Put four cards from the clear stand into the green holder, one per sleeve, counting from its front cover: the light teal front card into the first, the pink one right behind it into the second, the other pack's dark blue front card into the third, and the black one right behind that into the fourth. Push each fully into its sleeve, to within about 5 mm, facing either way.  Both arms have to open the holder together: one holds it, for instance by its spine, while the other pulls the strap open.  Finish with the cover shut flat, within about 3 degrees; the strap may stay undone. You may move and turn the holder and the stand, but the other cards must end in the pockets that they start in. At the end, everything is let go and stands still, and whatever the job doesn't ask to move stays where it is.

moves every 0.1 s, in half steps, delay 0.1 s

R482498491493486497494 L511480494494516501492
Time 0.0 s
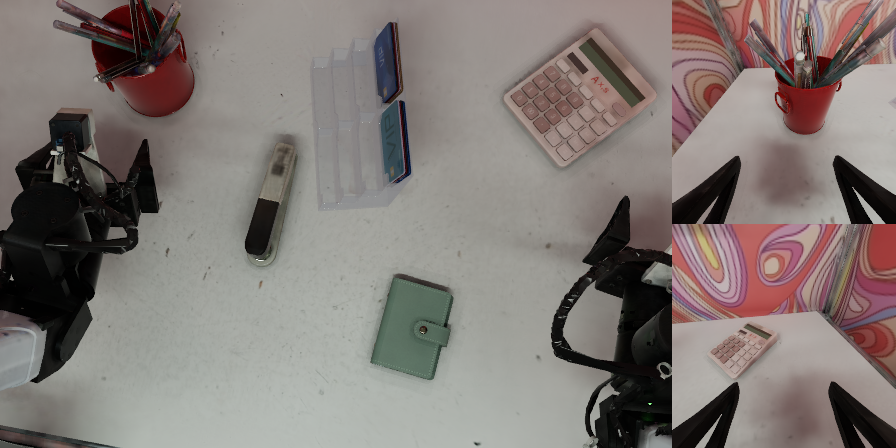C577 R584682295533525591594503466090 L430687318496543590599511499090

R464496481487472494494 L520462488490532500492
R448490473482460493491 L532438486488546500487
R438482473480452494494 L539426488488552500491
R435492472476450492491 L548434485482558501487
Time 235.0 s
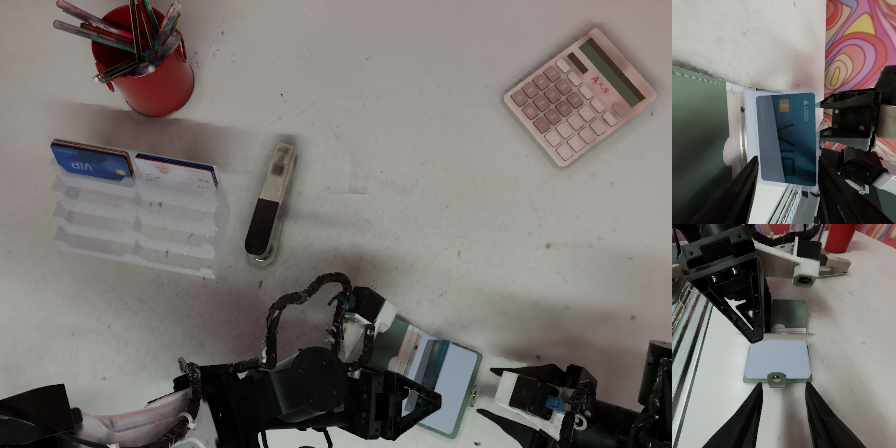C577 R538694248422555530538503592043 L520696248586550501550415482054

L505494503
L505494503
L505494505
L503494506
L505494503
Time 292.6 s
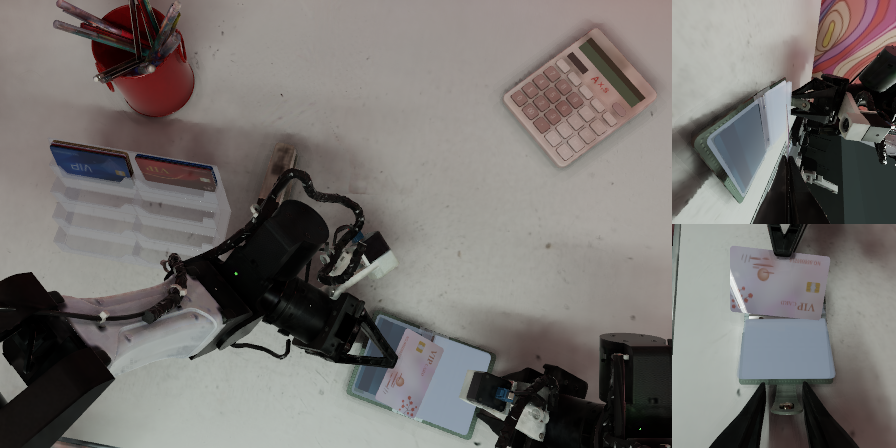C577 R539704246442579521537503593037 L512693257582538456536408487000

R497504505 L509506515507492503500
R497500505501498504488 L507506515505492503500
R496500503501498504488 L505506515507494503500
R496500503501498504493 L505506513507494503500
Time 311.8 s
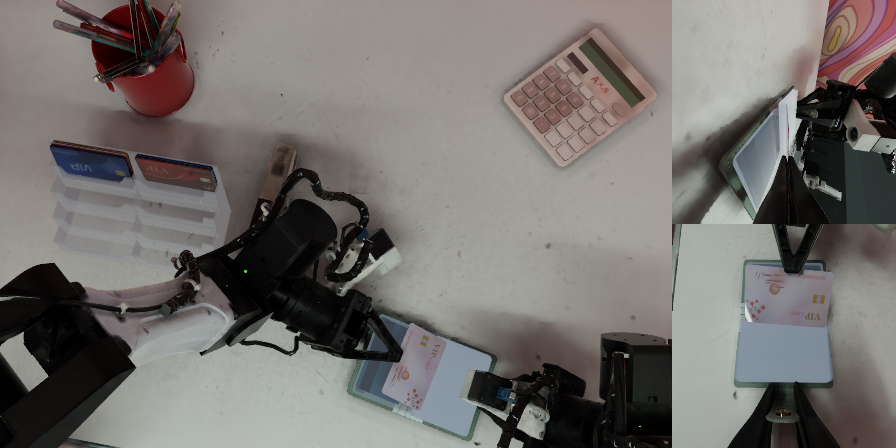C577 R539705246440577521536503593021 L513697259581541459539409487000

L517470495500504492500
L515472495500504492500
L515472495500504492500
L515472495500504492500
L515472495500504492500
L515472495500504492500
L515470495500504492500
L513468495500504492500
L511468496500504492500
L511466496500504492500
L511466496500504492500
L511466496500504492500
L511468496501504494500
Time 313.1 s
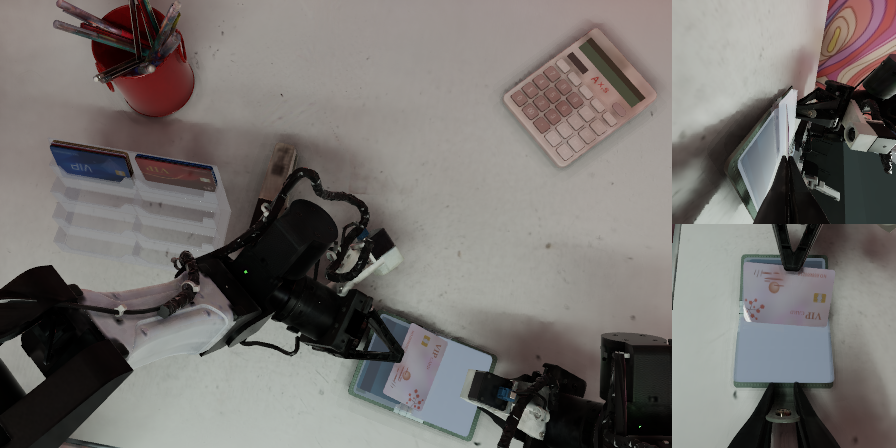C577 R539705246440577521537503593021 L514696259581541459539409487000

L511468496501504494500
L511470496501504494500
L509472496500504492500
L509476496502504491500
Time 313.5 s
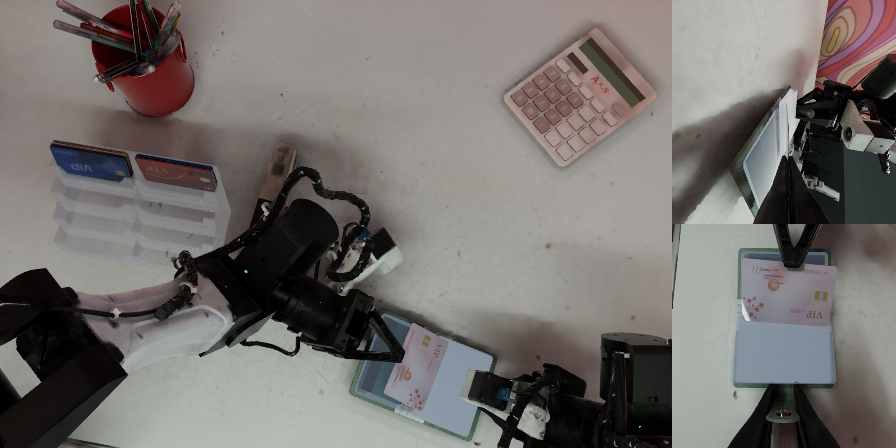C577 R539705246440577521537503593021 L514695258581541459539409487000

L509480496500504492500
L509480496500504492500
L509480496500504492500
L508480498502504491500
L507480497503504493500
L509478496503504493500
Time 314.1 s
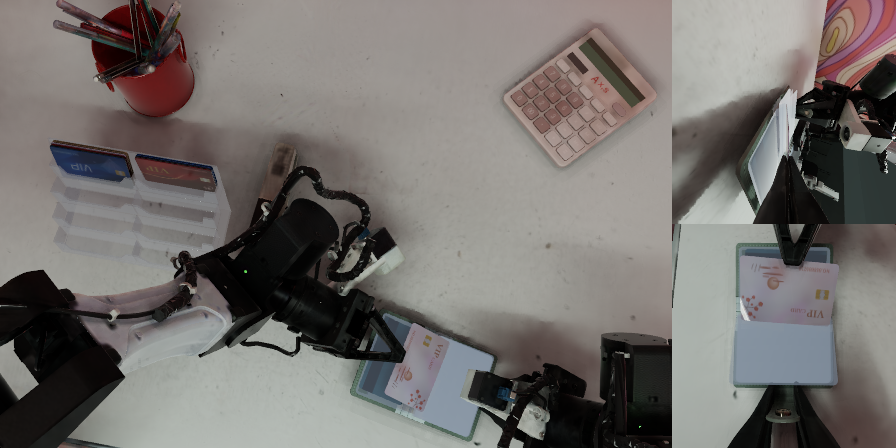C577 R539705246440577521537503593021 L514694258582541459539409488000

L509476496503504493500
L509478496501504494500
L507480497501504494500
L506484497
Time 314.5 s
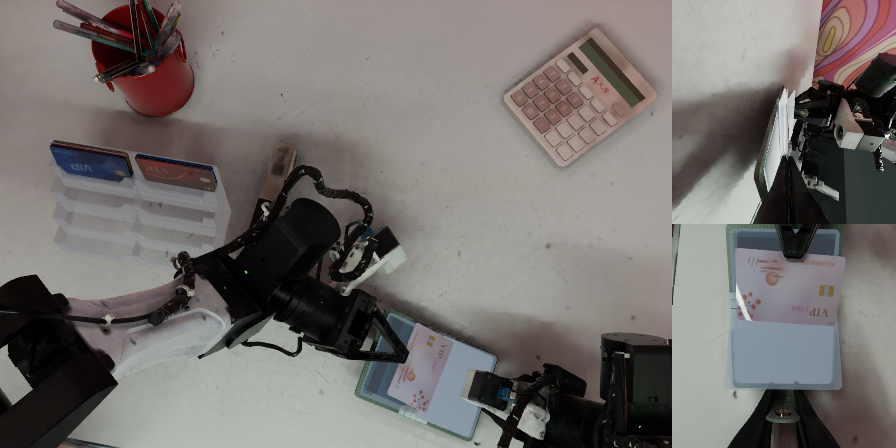C577 R539705246440577521537503593021 L515693258582540459538408486000

L506484499
L504486499
L504486499
L504486499
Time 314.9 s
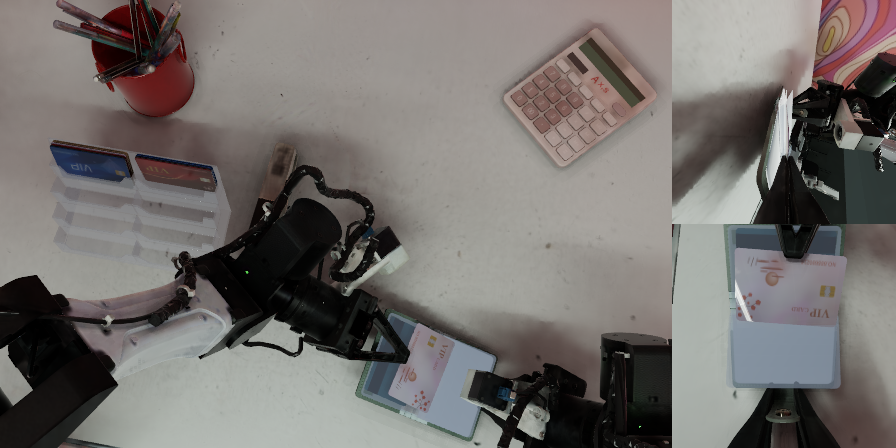C577 R539705246440577521537503593021 L515692258582540459538408486000

L504486499
L504486499
L502488500
L502488500
L502488498
